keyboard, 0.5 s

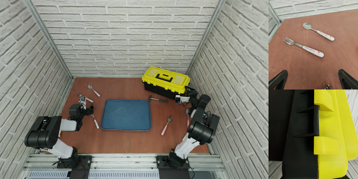R 394 711 565, -19 12 97, -11 -99 10, 53. L -377 827 500, -6 46 89, 99 13 0, 90. Camera 895, 1 78 62, 100 -1 0

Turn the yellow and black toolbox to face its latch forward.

R> a13 r9 s34 k1 e11 l1 x41
